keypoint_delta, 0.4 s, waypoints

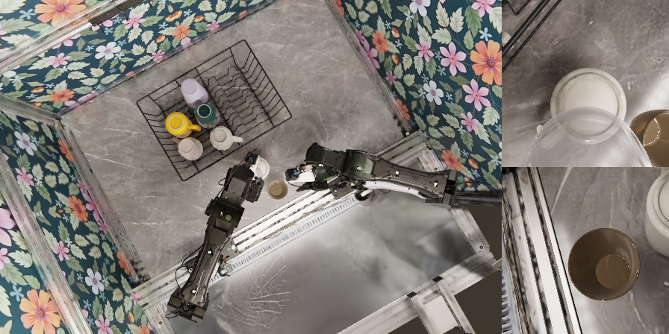R 155 1047 3, -56 75 -35, -21 28 94, 38. L -8 1018 26, 28 86 42, 92 -10 -39, 70. Camera 1216, 0 100 5, 100 0 0

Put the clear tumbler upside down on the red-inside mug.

R486493492537528509517511497 L515529495443517509520499481
